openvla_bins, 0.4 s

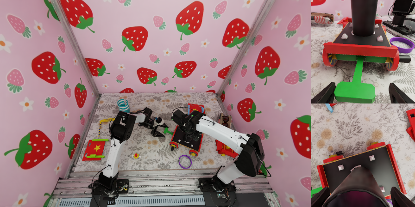R 219 173 795, 30 30 90, 75 51 -42, 88. L 66 202 914, 91 42 -5, -35 67 -65, 76. Camera 863, 1 -67 -74

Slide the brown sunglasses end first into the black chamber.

128 127 127 128 128 128 235 127 128 128 127 128 128 203
